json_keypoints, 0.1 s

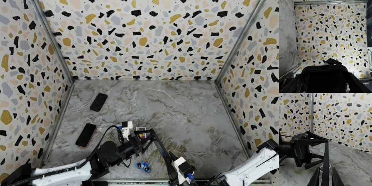R 58 -54 302, 87 48 1, 48 -87 11, 21. L 152 5 269, 47 -88 9, -7 7 100, 74. Camera -138 62 889, 65 -1 -76, 0 -100 1
{"right": {"points": [-46.9, -112.0, 301.0, 48.3, -36.2, 299.9, 67.8, -71.6, 304.2]}, "left": {"points": [95.5, 110.3, 258.0, 148.7, 8.2, 316.2, 155.2, 1.7, 222.4]}}

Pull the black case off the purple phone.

{"right": {"points": [-45.8, -113.0, 304.4, 50.3, -38.1, 303.6, 69.9, -75.0, 307.1]}, "left": {"points": [95.3, 110.2, 259.6, 148.8, 8.0, 313.1, 155.6, 2.4, 229.4]}}
